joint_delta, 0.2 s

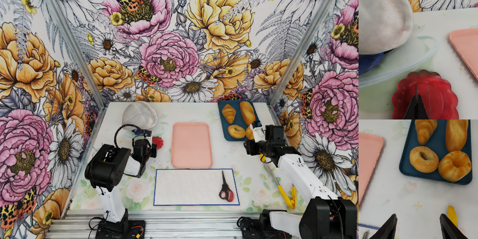R joints -2 72 47 -25 -8 -9, 339 -295 139, 66 11 -75, 17 -99 0, 59. L joints -13 108 31 50 -1 0, 418 210 31, 86 -18 -47, -21 -98 0, 2. Camera -131 53 886, 65 0 -76, 0 -100 -1

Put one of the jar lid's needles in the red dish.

R500500500500500500501 L500500500500500500498
